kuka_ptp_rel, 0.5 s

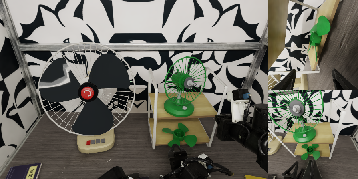R joints 2 65 50 -3 -8 2, 391 -273 290, 93 16 -32, 15 -99 -8, 0. L joints -59 150 105 28 -55 57, 426 -172 71, 98 -7 -19, -20 -27 -94, 69. Camera -52 6 671, 85 0 -52, 0 -100 0

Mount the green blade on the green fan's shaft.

L: PTP_REL {A1 1.94, A2 1.58, A3 4.20, A4 -5.18, A5 2.71, A6 -2.59}
L: GRIP(20.8)
